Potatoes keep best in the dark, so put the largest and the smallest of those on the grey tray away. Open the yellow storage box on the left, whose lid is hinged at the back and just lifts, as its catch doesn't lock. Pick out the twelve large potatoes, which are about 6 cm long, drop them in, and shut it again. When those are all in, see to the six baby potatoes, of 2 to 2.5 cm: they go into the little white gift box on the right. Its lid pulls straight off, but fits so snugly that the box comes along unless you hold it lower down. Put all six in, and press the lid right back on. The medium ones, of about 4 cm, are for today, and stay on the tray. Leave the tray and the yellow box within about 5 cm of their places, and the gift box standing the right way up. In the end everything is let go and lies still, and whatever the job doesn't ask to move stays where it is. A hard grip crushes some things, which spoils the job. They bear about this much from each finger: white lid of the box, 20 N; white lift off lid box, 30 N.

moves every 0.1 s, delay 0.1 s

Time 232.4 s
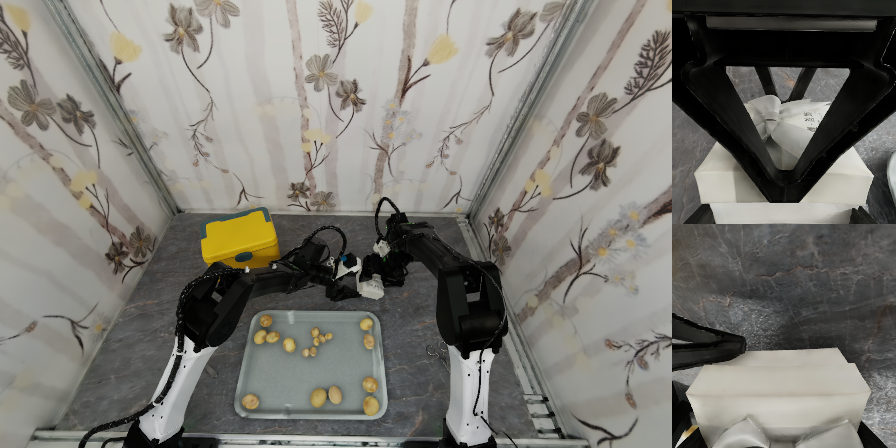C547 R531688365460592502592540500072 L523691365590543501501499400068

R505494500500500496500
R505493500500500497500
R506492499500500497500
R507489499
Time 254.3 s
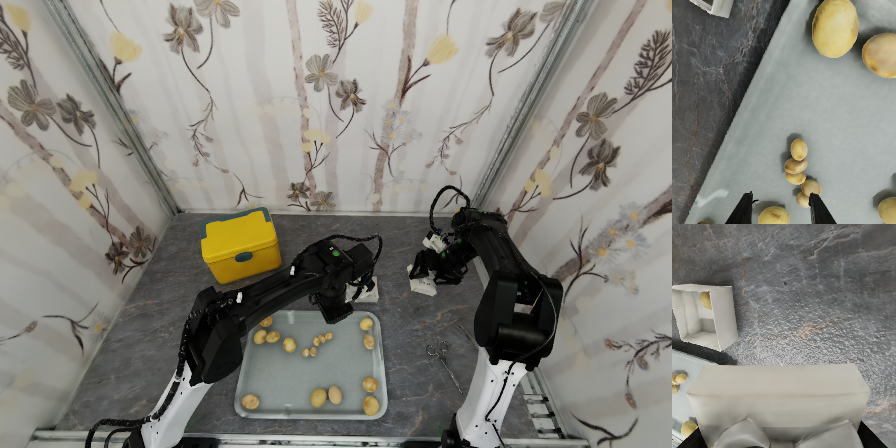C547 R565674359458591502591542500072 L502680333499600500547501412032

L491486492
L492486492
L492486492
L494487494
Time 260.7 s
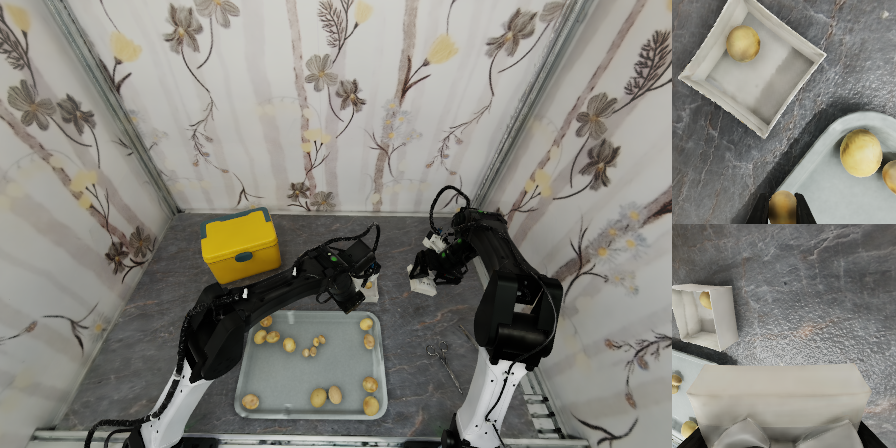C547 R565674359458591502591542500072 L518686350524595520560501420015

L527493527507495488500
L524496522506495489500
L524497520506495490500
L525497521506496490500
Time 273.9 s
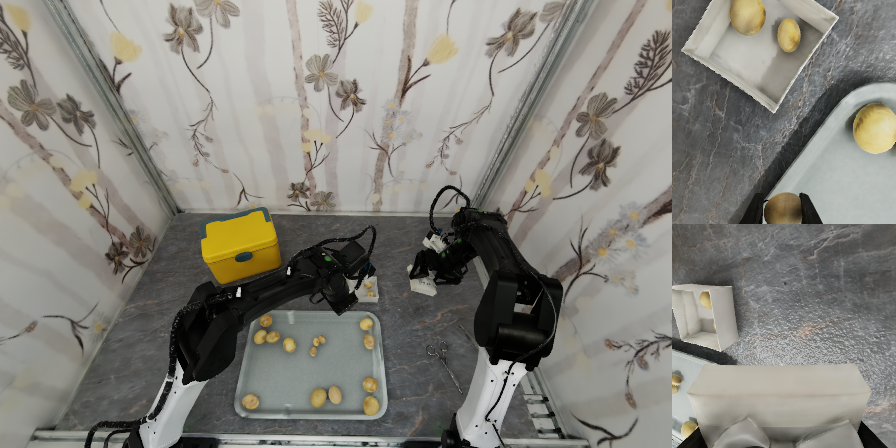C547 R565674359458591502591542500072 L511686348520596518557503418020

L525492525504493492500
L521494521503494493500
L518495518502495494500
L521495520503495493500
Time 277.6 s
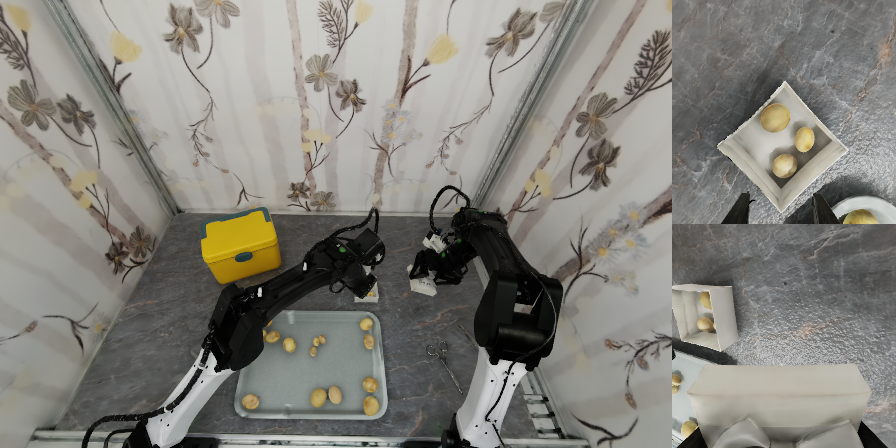C547 R565674359458591502591542500072 L522685358525594525575498433036

L471483459490482505500
L473478462492481504500
L472480463492481504500
L469485462491480505500
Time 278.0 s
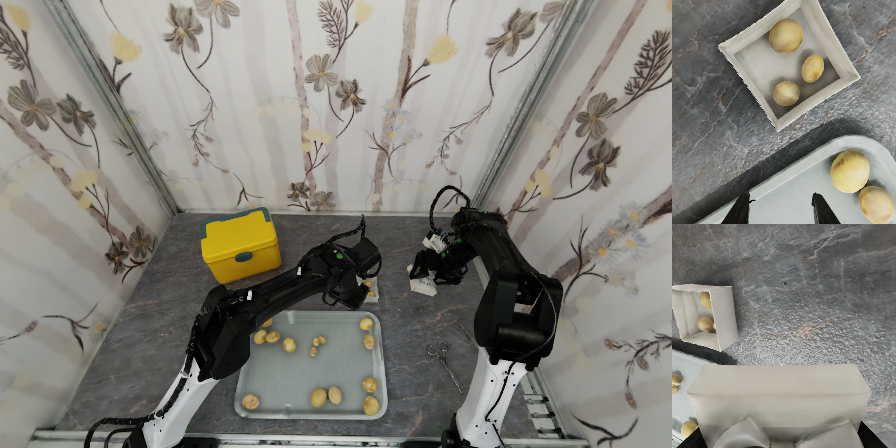C547 R565674359458591502591542500072 L514682345515597518586496449036

L468488461491480505500
L468489461491480505500
L468488460491481506500
L470487461491482505500
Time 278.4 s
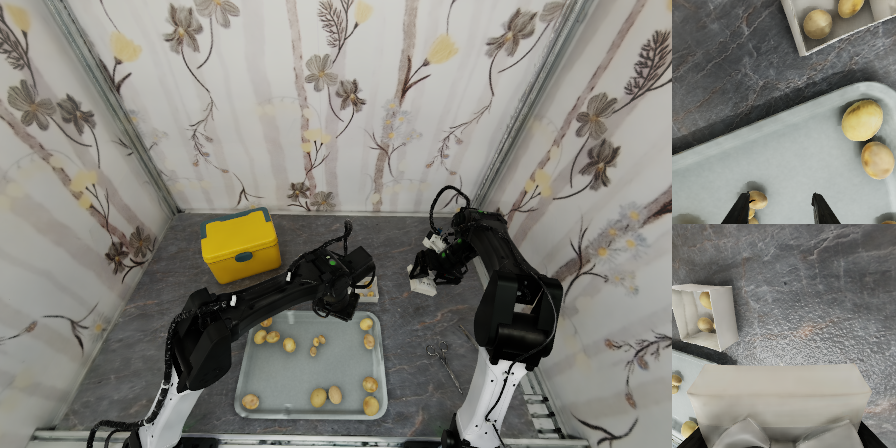C547 R565674359458591502591542500072 L506681336508599512593497464036

L477489470493486504500
L478491472493487504500
L480492474493489504500
L479494472493490504500
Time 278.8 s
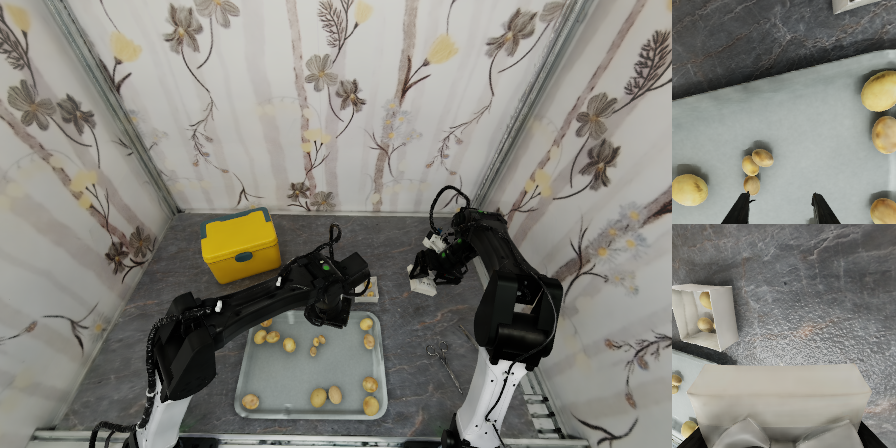C547 R565674359458591502591542500072 L500679329504600508598498479036

L481493473493491503500
L483492476494492503500
L486492479494494503500
L486493480495495503500
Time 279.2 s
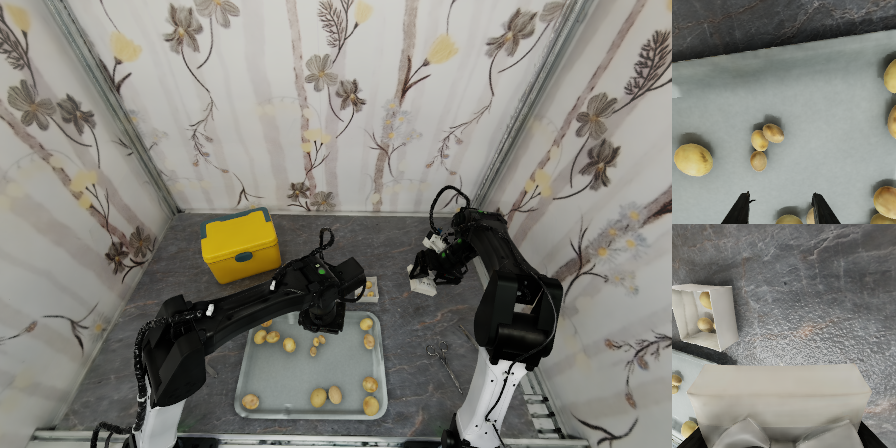C547 R565674359458591502591542500072 L497678325502600505599499486036

L485494480494495503500
L485494480495495503500
L486493481495495503500
L487494483495497503500
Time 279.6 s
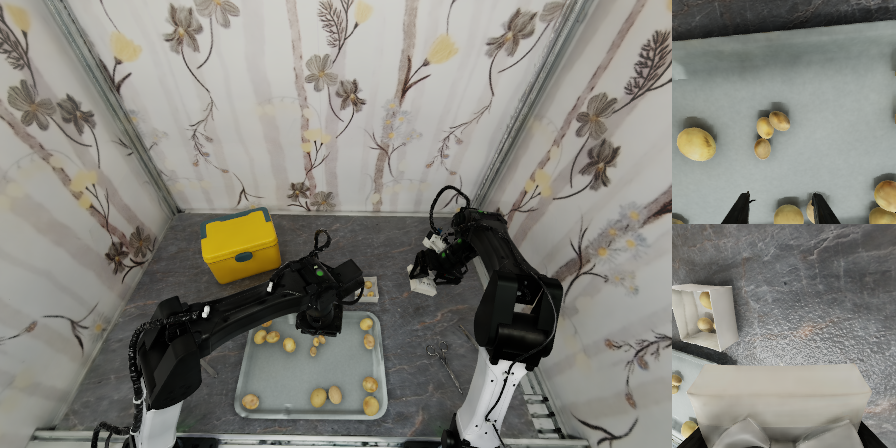C547 R565674359458591502591542500072 L496677322501600503600500491036

L489495485496498502500
L489495486496499502500
L490495487497500502500
L491494489497500502500
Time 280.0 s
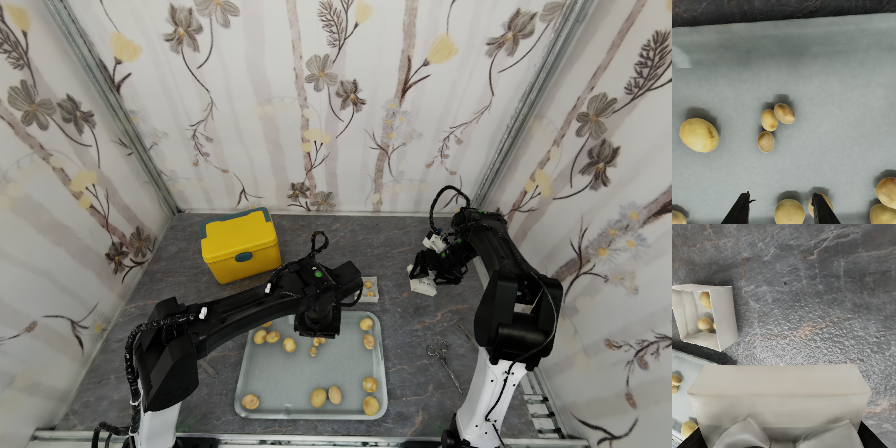C547 R565674359458591502591542500072 L495677321500600502600500493036

L491495489497500502500
L493496490497500502500
L495498493
L497500496
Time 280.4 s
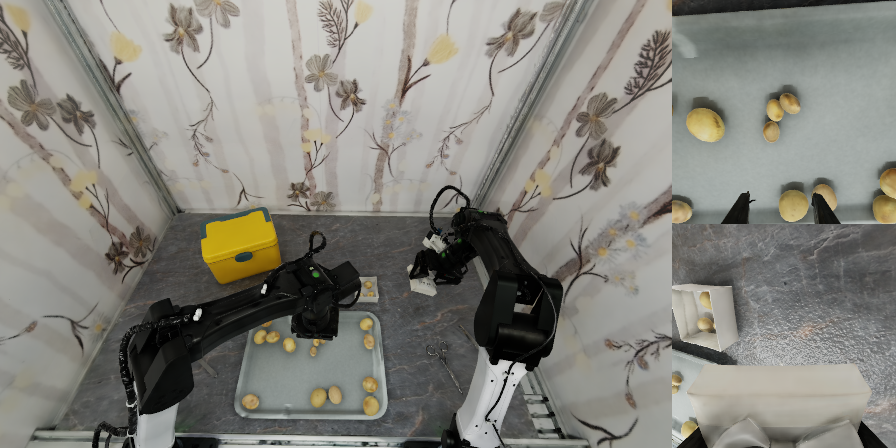C547 R565674359458591502591542500072 L493676319499600500600501493036

L498501498
hold
hold
hold
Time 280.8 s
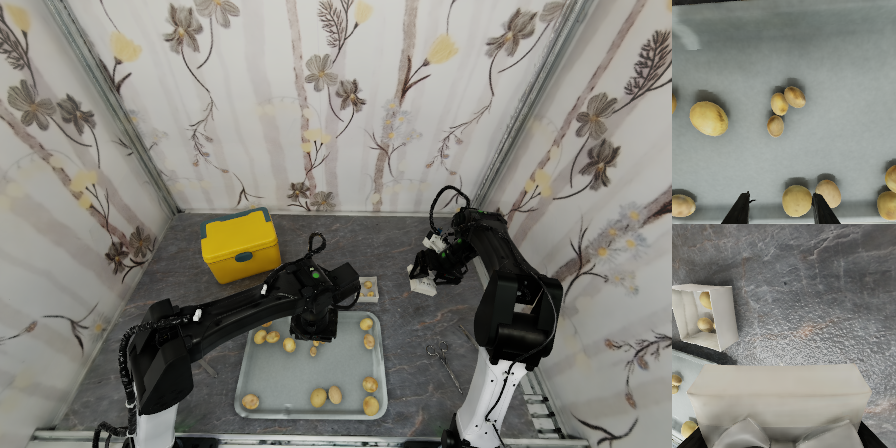C547 R565674359458591502591542500072 L492676318498600499600502493036

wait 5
L497509501
L494519501
L493530501
L497535504
L502534507503500497500
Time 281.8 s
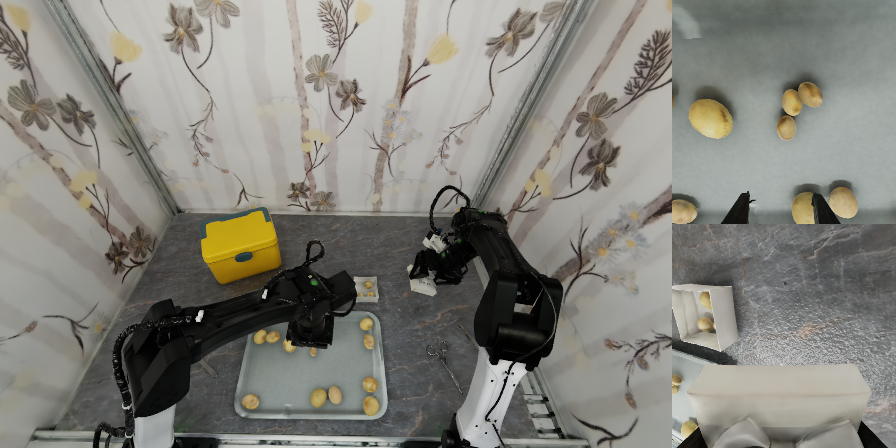C547 R565674359458591502591542500072 L489682316495600497600504493036

L505529509503500496500
L506525510503500496500
L506517510503500497500
L505517509
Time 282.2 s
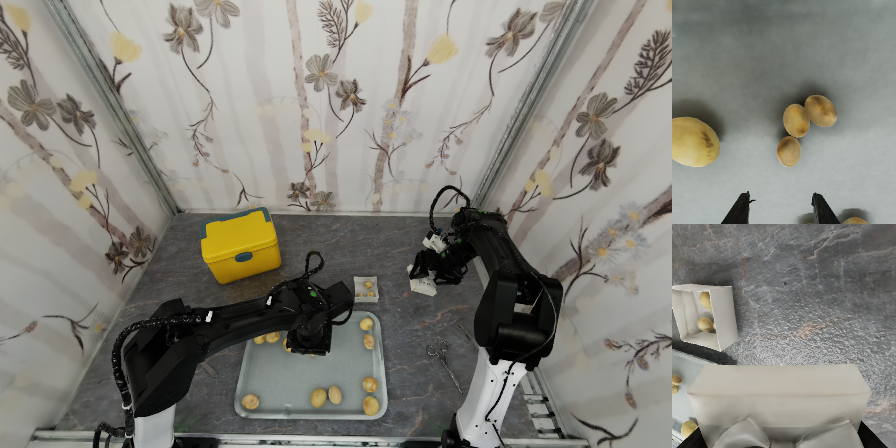C547 R565674359458591502591542500072 L489691316498600498600502493036

L503518507
L501520506
L499521505
L499520505
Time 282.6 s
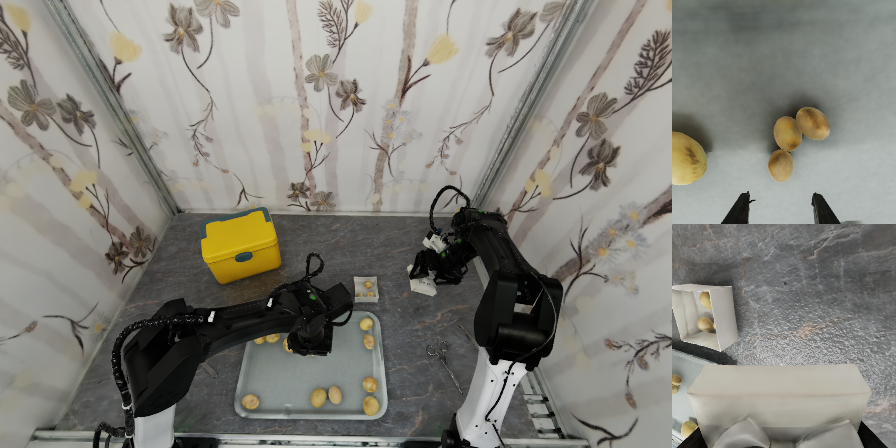C547 R565674359458591502591542500072 L490692316500600500600500493036

L499521504
L498523504
L498522504499500503500
L498519504499500503500
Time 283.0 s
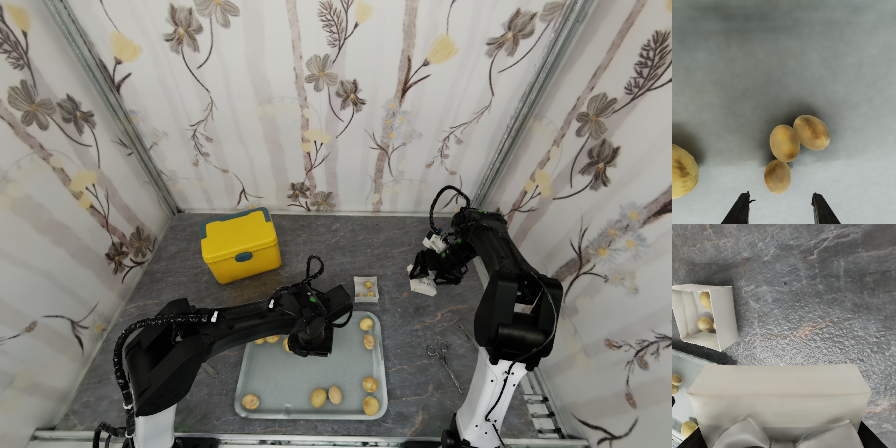C547 R565674359458591502591542500072 L490695317501600500600499492036

L498516504
L497514504499500503495
L497514503499500503495
L497514503499500503493
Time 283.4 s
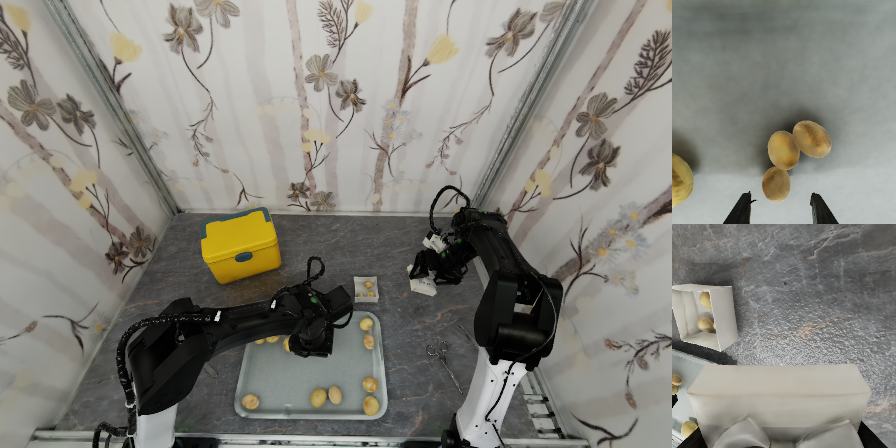C547 R565674359458591502591542500072 L491696317501600500600499492033

L497511503499500502493
L498506503500500501493
L499501503501500500493
L499501501501500500493
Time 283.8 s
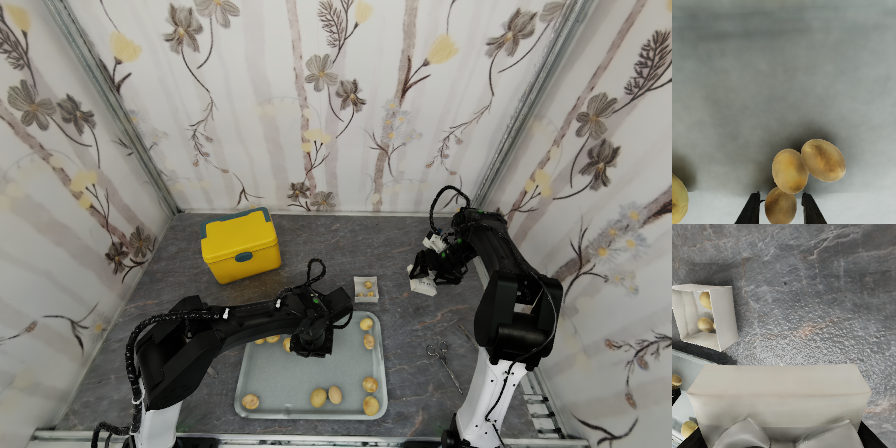C547 R565674359458591502591542500072 L490699317499600499600501493021

L499501500500501501493
L499500499500501501493
L499500499500500501493
L500500499500500500494
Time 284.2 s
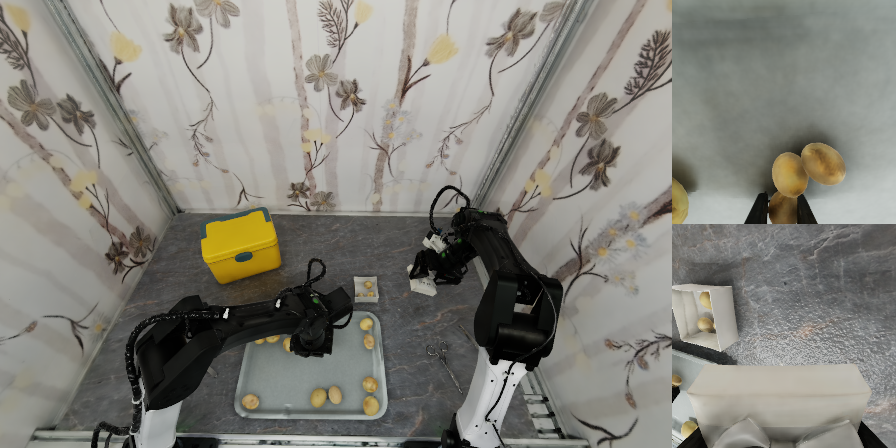C547 R565674359458591502591542500072 L490699318499600500600501493015

L500500499500500500495
L500500500500500500506
L500500499
L500500499
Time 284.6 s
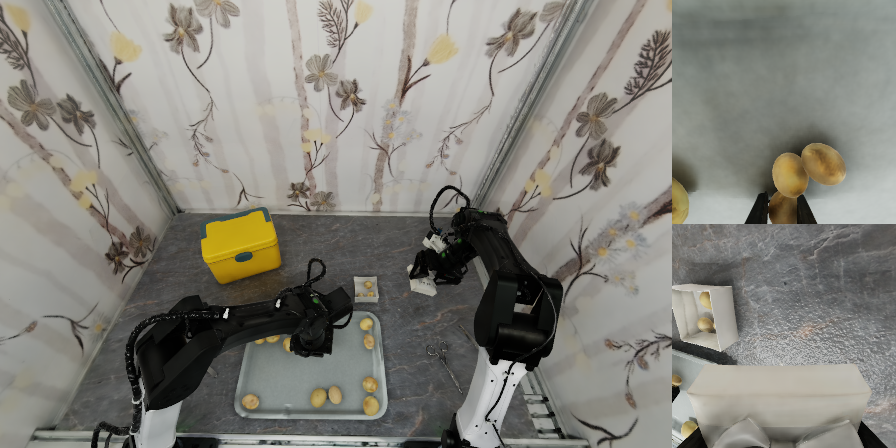C547 R565674359458591502591542500072 L490699318499600500600501493015

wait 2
L499487500501501500500
L499474500501502500500
L502458505505508498500
L508443512510514495500
L516445525513517492500
L521456533513517492500
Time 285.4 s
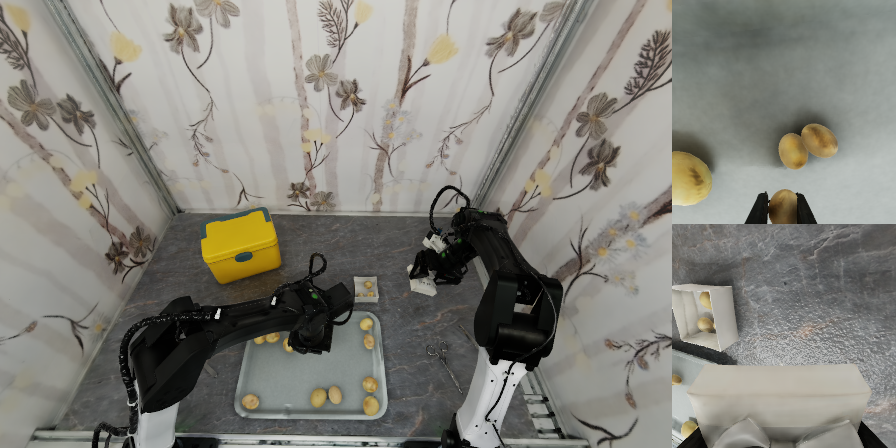C547 R565674359458591502591542500072 L490692319499600503599502486015

L523473537512517494500
L522485539511517495500
L522495542511517496500
L523497543511517495500
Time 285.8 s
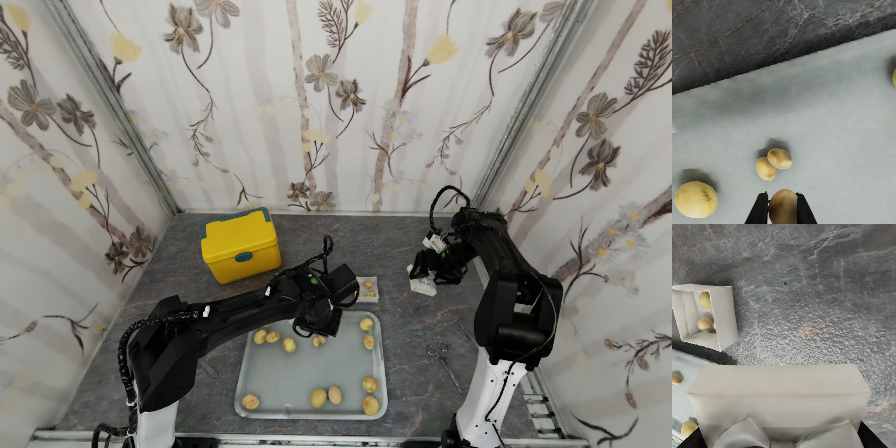C547 R565674359458591502591542500072 L497684329506599513595498470015

L527494545512517494500
L531490546513517493500
L533490546514517492500
L533491545514518492500
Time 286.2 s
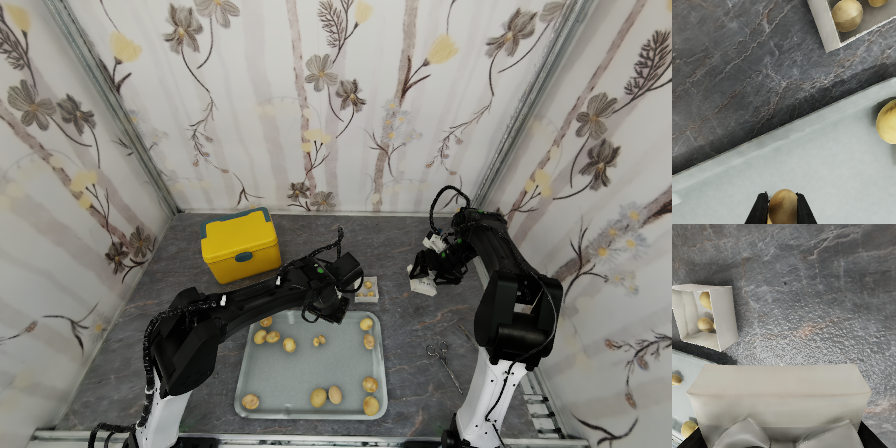C547 R565674359458591502591542500072 L503686340511597519589498455015

L534491544513518492500
L536490544513518492500
L539489543513518491500
L539489539513517491500
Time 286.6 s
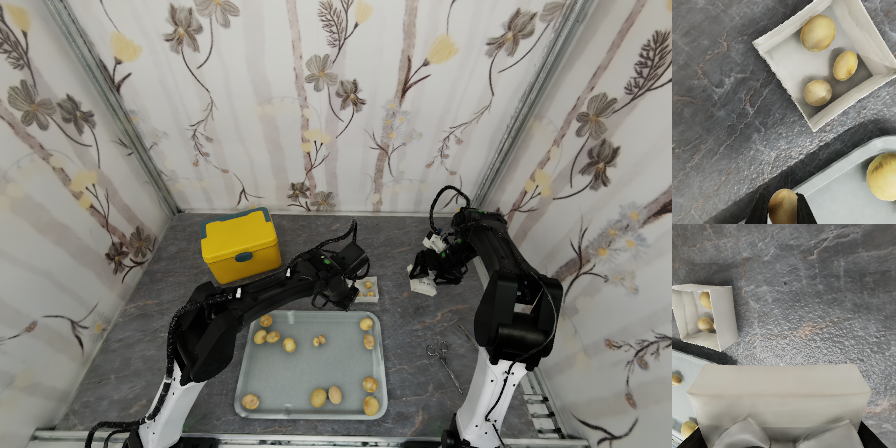C547 R565674359458591502591542500072 L511686352519595527581500442015

L531489528510513492500
L529491525509512492500
L527491523508512492500
L528491525508511492500
